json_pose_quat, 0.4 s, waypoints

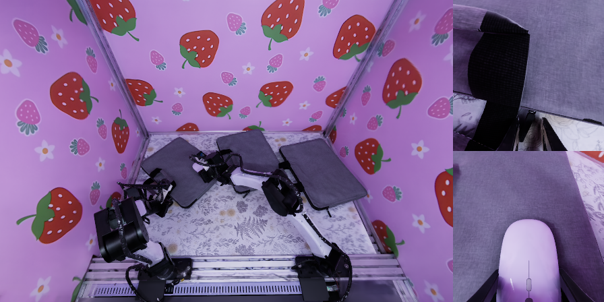R 439 183 46, 52 57 -63, 74 -67 0, 58. L 279 344 14, 56 -37 -74, -51 -86 4, 23. Camera -123 63 879, 64 0 -77, -1 -100 -1
{"right": {"position": [0.439, 0.183, 0.046], "rotation": [0.173, -0.825, -0.368, -0.394], "gripper": 0.058}, "left": {"position": [0.279, 0.344, 0.014], "rotation": [0.113, 0.902, -0.240, 0.340], "gripper": 0.023}}

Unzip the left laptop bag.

{"right": {"position": [0.435, 0.181, 0.037], "rotation": [0.171, -0.828, -0.373, -0.382], "gripper": 0.052}, "left": {"position": [0.303, 0.364, 0.022], "rotation": [0.110, 0.894, -0.246, 0.359], "gripper": 0.024}}
